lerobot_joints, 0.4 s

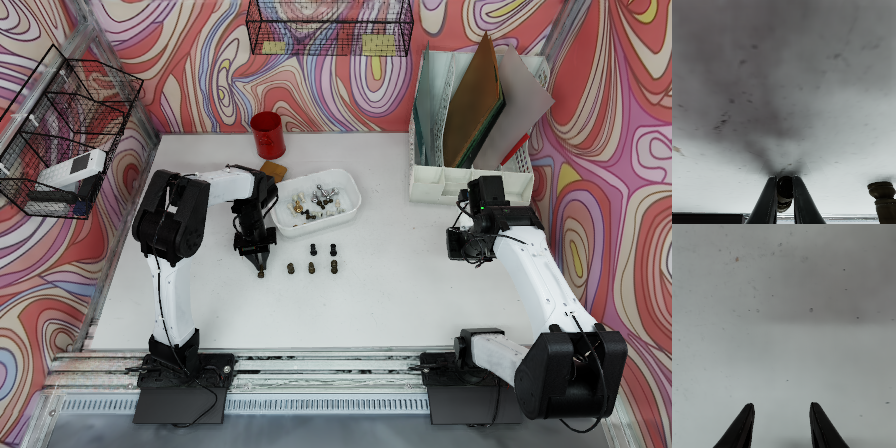R joints 1 61 49 -58 0 1, 228 -299 136, 33 0 -94, 0 -100 0, 37. L joints -21 119 78 -69 11 -28, 258 169 16, -40 -7 -92, 17 -99 0, 13. Camera -196 -28 879, 56 1 -83, 0 -100 -1
{"right_j1.pos": 1.4, "right_j2.pos": 61.5, "right_j3.pos": 48.8, "right_j4.pos": -57.8, "right_j5.pos": 0.3, "right_j6.pos": 0.7, "right_grip.pos": 41, "left_j1.pos": -20.9, "left_j2.pos": 119.1, "left_j3.pos": 77.6, "left_j4.pos": -68.7, "left_j5.pos": 11.4, "left_j6.pos": -27.5, "left_grip.pos": 14}

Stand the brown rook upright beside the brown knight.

{"right_j1.pos": 1.4, "right_j2.pos": 61.5, "right_j3.pos": 48.8, "right_j4.pos": -57.8, "right_j5.pos": 0.3, "right_j6.pos": 0.7, "right_grip.pos": 41, "left_j1.pos": -21.3, "left_j2.pos": 105.8, "left_j3.pos": 74.9, "left_j4.pos": -74.5, "left_j5.pos": 16.2, "left_j6.pos": -18.3, "left_grip.pos": 0}
